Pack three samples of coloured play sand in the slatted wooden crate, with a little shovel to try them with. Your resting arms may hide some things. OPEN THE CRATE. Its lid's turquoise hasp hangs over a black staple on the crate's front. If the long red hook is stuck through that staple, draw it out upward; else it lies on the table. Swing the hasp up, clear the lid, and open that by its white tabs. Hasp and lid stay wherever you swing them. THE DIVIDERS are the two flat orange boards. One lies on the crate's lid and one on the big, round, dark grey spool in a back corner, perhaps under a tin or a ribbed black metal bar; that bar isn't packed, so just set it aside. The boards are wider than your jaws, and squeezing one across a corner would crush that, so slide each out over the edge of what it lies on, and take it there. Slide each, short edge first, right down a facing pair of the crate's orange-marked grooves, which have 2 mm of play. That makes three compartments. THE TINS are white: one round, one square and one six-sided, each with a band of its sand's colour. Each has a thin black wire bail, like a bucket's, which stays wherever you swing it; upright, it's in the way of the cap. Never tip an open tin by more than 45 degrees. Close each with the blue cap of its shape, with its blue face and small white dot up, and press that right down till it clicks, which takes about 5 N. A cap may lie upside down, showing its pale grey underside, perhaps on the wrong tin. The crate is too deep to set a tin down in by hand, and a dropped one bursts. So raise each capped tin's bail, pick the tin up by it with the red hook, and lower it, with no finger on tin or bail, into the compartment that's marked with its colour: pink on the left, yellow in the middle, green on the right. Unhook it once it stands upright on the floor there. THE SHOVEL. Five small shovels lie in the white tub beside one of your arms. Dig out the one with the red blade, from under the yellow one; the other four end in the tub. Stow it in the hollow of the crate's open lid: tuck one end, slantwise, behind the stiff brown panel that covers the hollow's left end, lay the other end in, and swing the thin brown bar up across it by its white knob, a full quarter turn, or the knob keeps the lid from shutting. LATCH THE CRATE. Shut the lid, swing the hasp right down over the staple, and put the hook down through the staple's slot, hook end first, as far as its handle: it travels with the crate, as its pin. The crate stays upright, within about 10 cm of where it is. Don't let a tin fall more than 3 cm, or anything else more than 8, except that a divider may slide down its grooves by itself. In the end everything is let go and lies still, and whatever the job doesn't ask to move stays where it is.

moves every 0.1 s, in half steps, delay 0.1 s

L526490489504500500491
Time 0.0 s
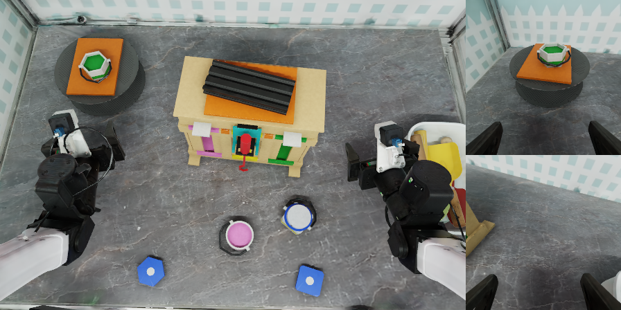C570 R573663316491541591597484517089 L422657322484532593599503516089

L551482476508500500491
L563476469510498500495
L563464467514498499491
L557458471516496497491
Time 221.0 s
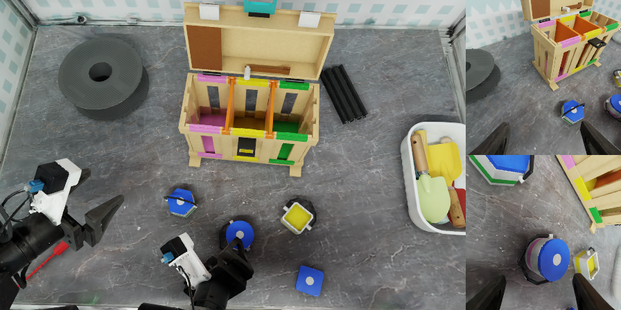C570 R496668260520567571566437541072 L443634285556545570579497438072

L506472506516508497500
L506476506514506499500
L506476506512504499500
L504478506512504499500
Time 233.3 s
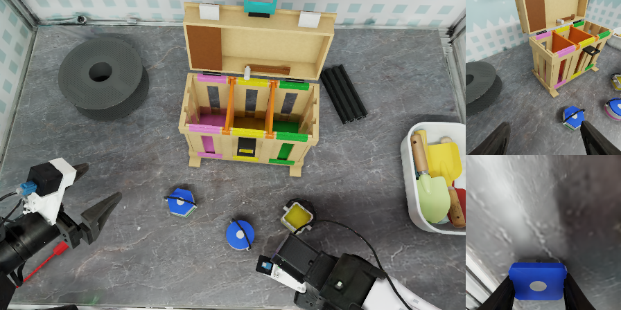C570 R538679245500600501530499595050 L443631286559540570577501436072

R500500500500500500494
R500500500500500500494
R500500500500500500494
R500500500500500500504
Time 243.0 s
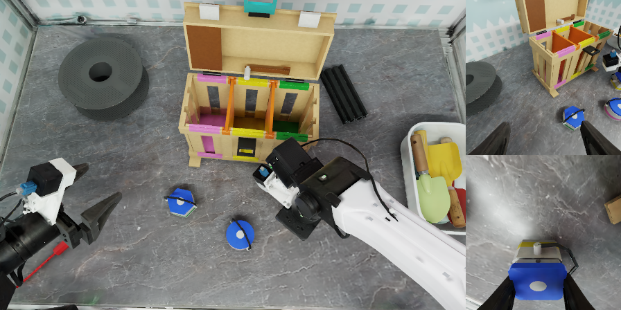C570 R533671278500600502565498576049 L443631286559540570577501436072

R509542488
R509542488
R507542488
R508542490494500496500
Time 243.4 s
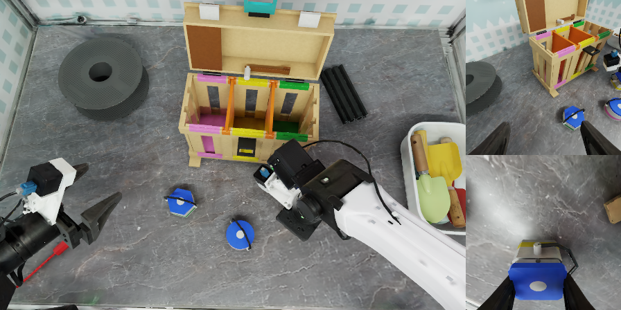C570 R533671277499600503565498576049 L443631286559540570577501436072

R507542488494500496500
R507542488494500496500
R508542490494500496500
R510542490494500496500
R510542490494500496500
R510542490494500496500
R510534490494500496500
R508526490494500496500
R508518492
R506510494496500496500
R504500496
R502492496498500498500
R502492496496500496500
R500492496494500496500
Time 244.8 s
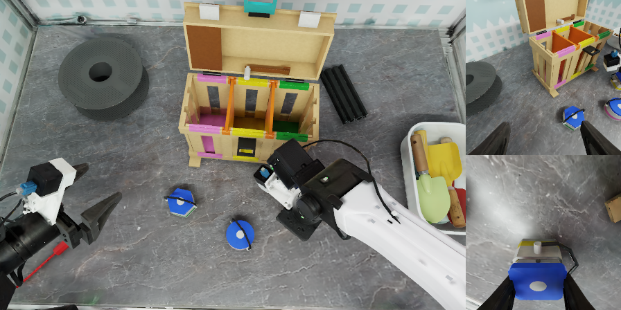C570 R534670277500600502565498576049 L443631286559540570577501436072

R498496500
hold
hold
hold
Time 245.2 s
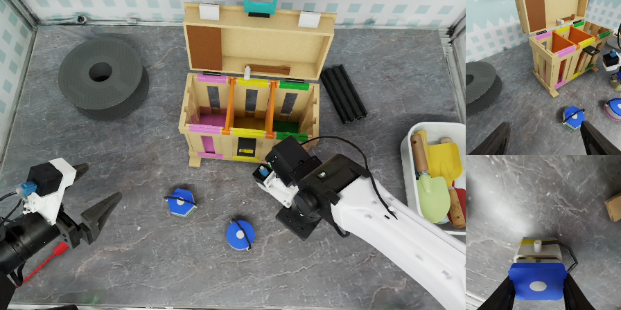C570 R534670277502600500565499576050 L443631286559540570577501436072

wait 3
R498502502502502500500
R498506502504502502500
R498514502
R498522504
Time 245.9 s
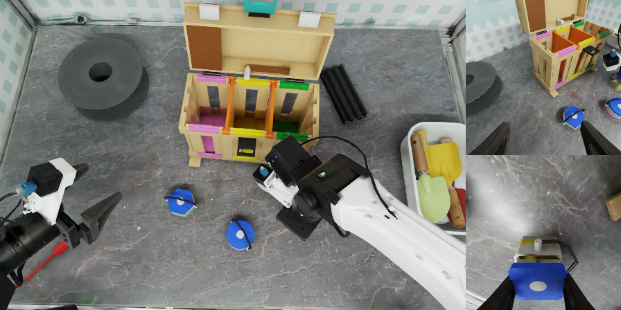C570 R533670277501600501565499576050 L443631286559540570577501436072

R500528500
R500530498
R502530498
R506534492
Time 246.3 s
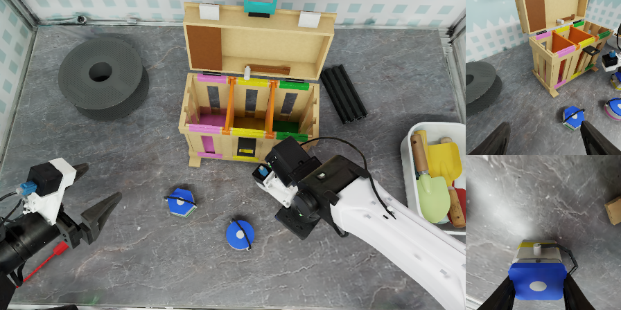C570 R533671278501600501565498576050 L443631286559540570577501436072

R508538490498502498500
R509542486
R509542486
R509542486
R509542488494502496500
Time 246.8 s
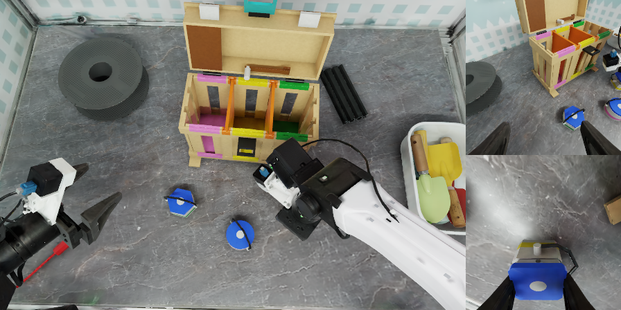C570 R533671278500600503565498576050 L443631286559540570577501436072

R509542488494502496500
R509542488494502496500
R509542486494500496500
R509542486494500496500
R509542486494500496500
R509542486494502496500
R509534488494500496500
R507526488494500496500
R506518490
R506508492496500496500
R502500496
R502492498500500498500
R502492496498500498500
R502494496496500496500
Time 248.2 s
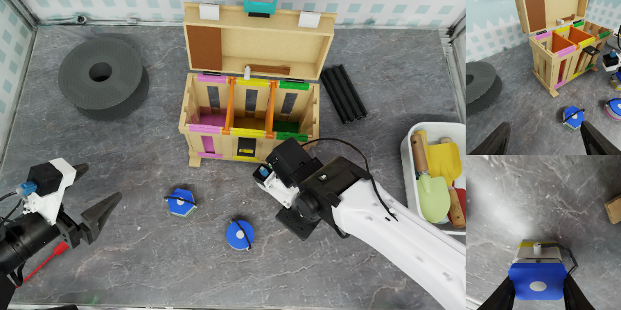C570 R533670277501600501565498576050 L443631286559540570577501436072

R502494498
hold
R502500496
R502500496
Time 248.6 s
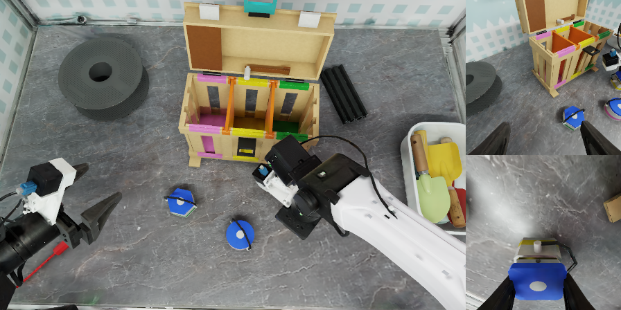C570 R533670277502600500565499576050 L443631286559540570577501436072

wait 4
R498504500
R498508500502500502500
R498514502
R498522502
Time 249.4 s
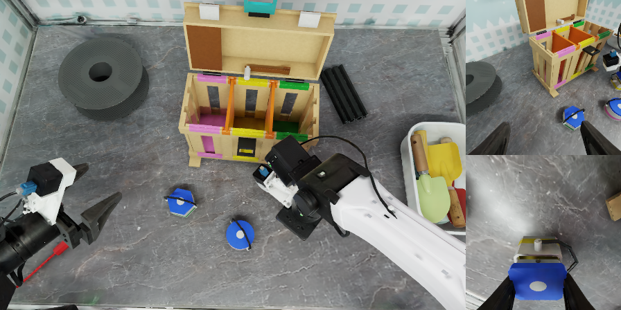C570 R533670277502600500565499576050 L443631286559540570577501436072

R498528500
R500532498
R500530498
R506534492
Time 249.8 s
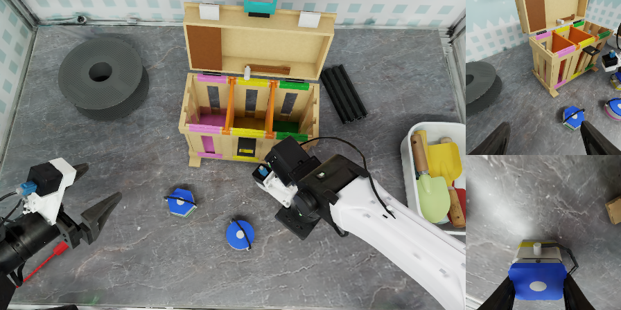C570 R533671278501600501565499576050 L443631286559540570577501436072

R508538490
R509542486
R509542486
R509542488496500496500
R509542488494500496500
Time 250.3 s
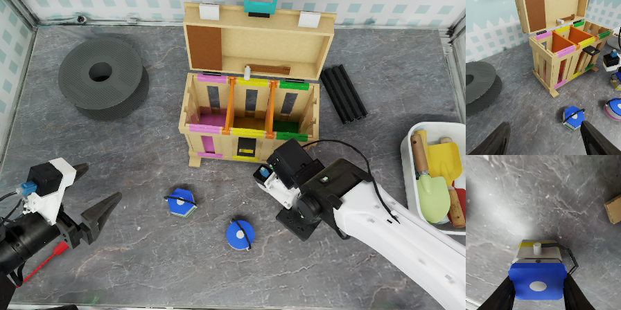C570 R533671278500600503565498576050 L443631286559540570577501436072

R507542488494500494500
R507542488494500494500
R507542488494500494500
R507542488494500496500
R507542488494500496500
R507542488494500496500
R507534488494500494500
R507524488494500494500
R506516490496500496500
R504508494
R502500496
R502492496498500498500
R502492496496500496500
R500492496494500496500
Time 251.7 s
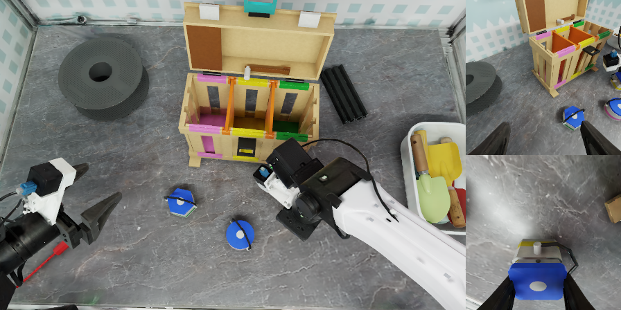C570 R534670277501600501565498576050 L443631286559540570577501436072

R500496498
R500500496
R502500494
hold
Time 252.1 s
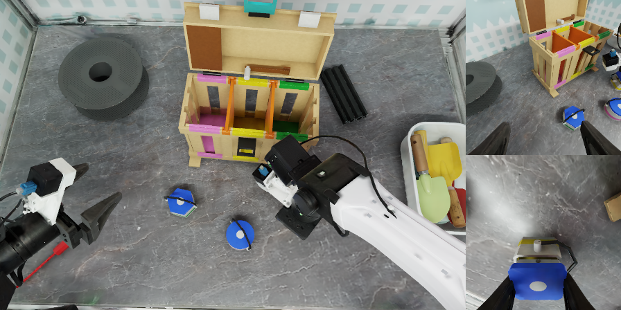C570 R534670277502600500565499576050 L443631286559540570577501436072

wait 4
R500502500
R502504500
R502508500
R502510500502500500500
R504514498
R504518498
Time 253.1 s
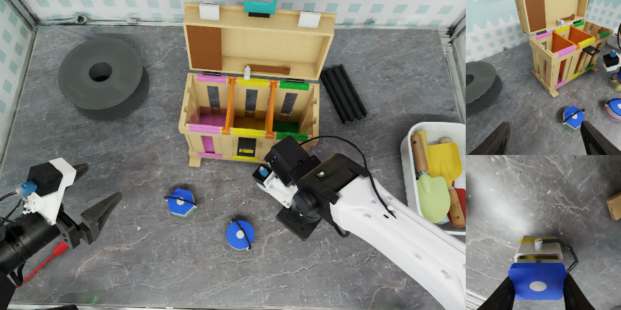C570 R534670277502600500565499576050 L443631286559540570577501436072

R504516496
R502512498
R500510500
R502508500
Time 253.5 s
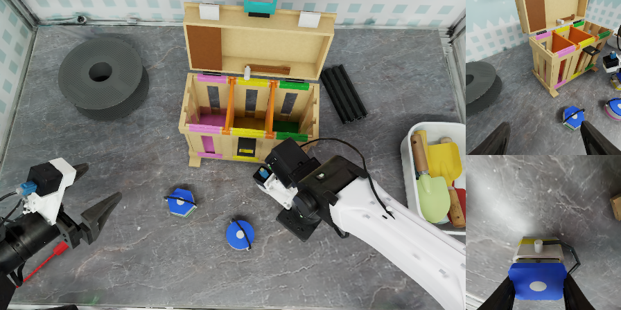C570 R534671277502600500565499576050 L443631286559540570577501436072

R502508498
R502508498
R502506498
R502504498
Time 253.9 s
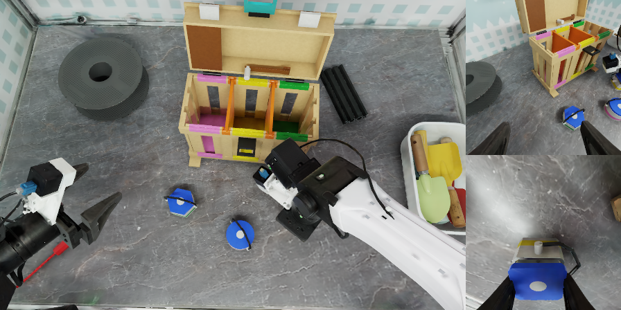C570 R534672277502600500565499576050 L443631286559540570577501436072

hold
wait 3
R500504500
R498508502
R498512502
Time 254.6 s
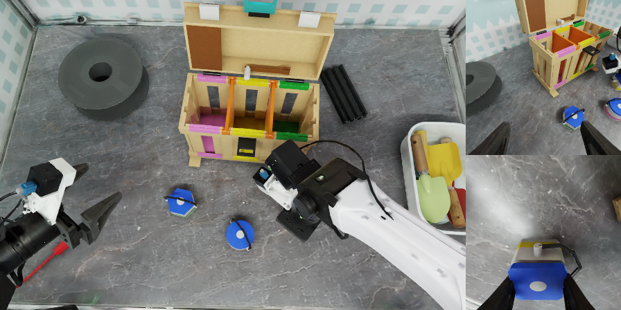C570 R534672277502600500565498576050 L443631286559540570577501436072

R498516504
R500520500
R502524498
R506530492
R506530492
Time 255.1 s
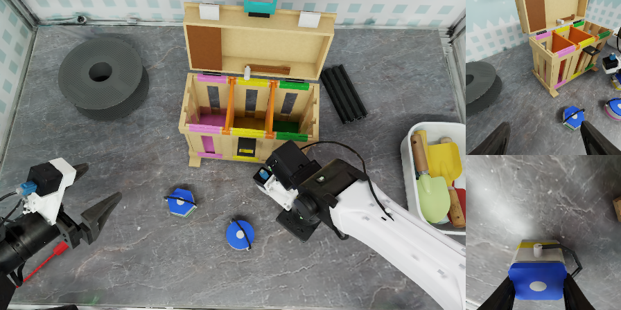C570 R534672277501600502565498576050 L443631286559540570577501436072

R506530494
R506528494494500496500
R506528494494500496500
R506528494494500496500
R506530494494500496500
R506528494494500496500
R506530494494500496500
R506530494494500494500
R502514498498500498490
R500500500500500500490
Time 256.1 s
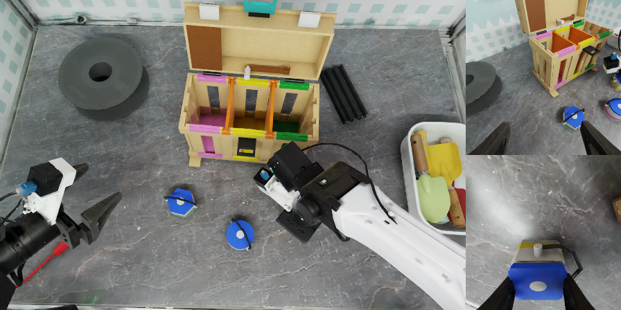C570 R534672277500600502565498576050 L443631286559540570577501436072

hold
hold
R498502502500500500515
R498502502500500500515
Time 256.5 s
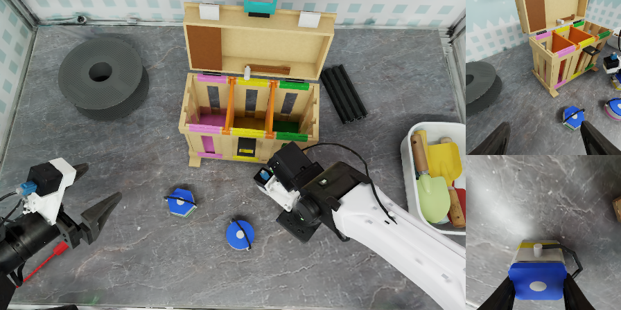C570 R534672277501600502565498576057 L443631286559540570577501436072

R498502502500500500511
hold
hold
hold
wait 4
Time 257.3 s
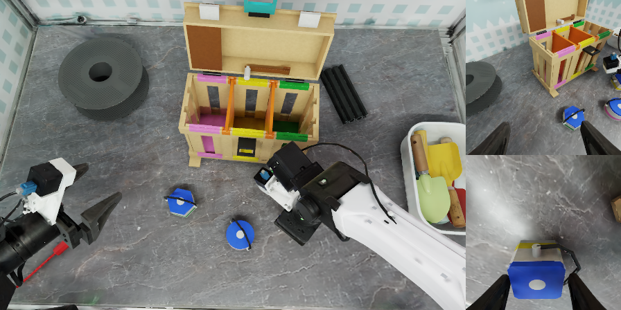C570 R534673277501600502565498576063 L443631286559540570577501436072

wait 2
R500472494498500508500
R499444486495500514500
R507432476495502530500
R515424471500506546500
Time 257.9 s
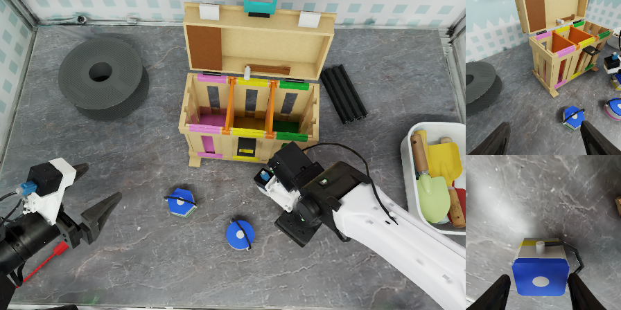C570 R534668275493600501566503575063 L443631286559540570577501436072

R526432465500508554505
R532448455497506556505
R522460463497502556500
R515466471499502558500
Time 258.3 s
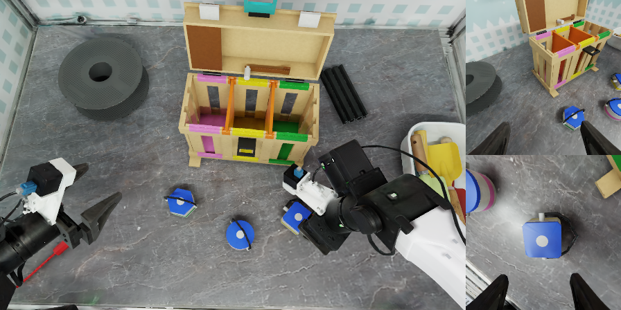C570 R541660271469595504570520569067 L443631286559540570577501436072

R503474488503500560500
R498480502507500562500
R491492520511502562505
R488500535515502561505
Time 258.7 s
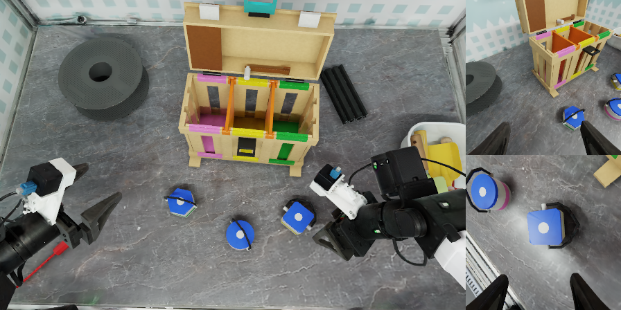C570 R545660271449586505568537564069 L443631286559540570577501436072

R482508543515502557505
R480512543512502552500
R480508541512502546500
R483496531514500533500
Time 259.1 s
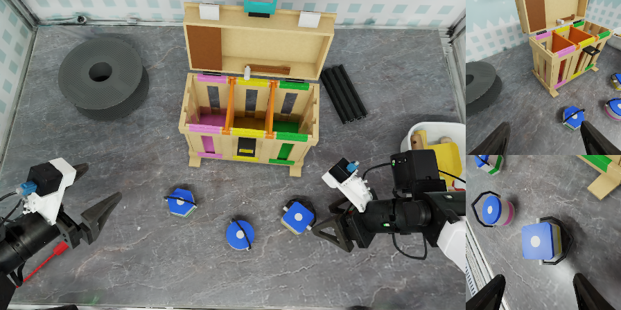C570 R544665275432573508561551560073 L443631286559540570577501436072

R487494527513500527500
R489496521511500526500
R493502516507502524500
R495504512503502522500
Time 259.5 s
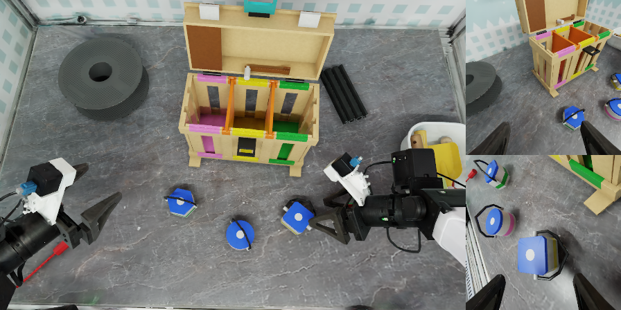C570 R543668279425565511557556560073 L443631286559540570577501436072

R495500512505502522500
R495500514505502522500
R495500512505502520500
R494496508505500516500
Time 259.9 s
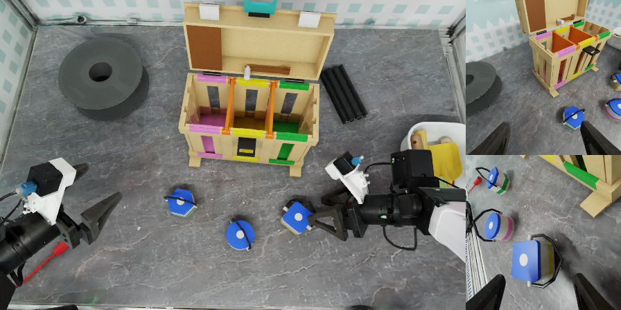C570 R543670280422561512555559559073 L443631286559540570577501436072

R496490506505500514500
R496488502505500512500
R498488502504500510500
R498488500504500508500
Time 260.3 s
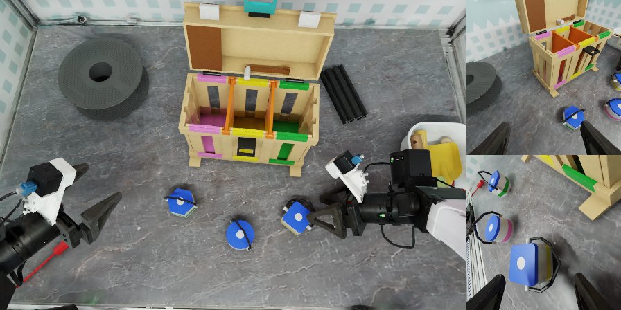C570 R542670281420559512554560559073 L443631286559540570577501436072

R498490500502500508500
R498490498502500508500
R498492498
R500496498
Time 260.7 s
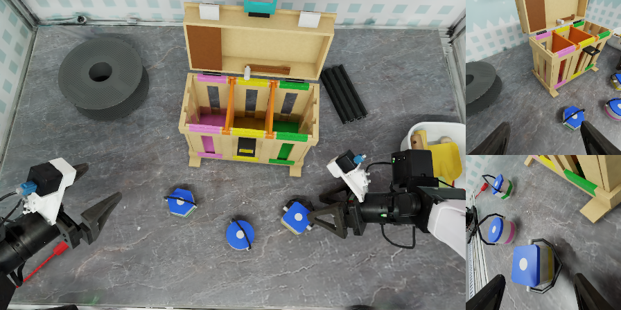C570 R542669281418556513552562559073 L443631286559540570577501436072

hold
hold
hold
hold
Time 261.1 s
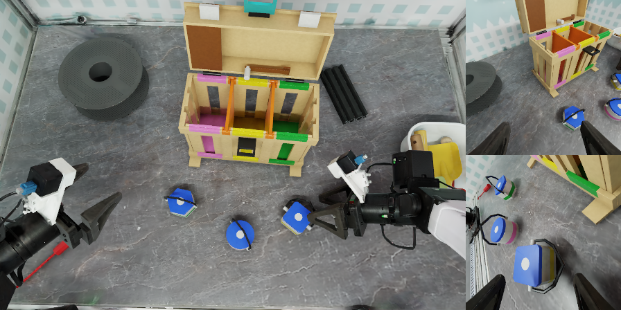C570 R542669281418556513551562560073 L443631286559540570577501436072

R490506508504502498500
R483512517506502498500
R477516515
R475516515
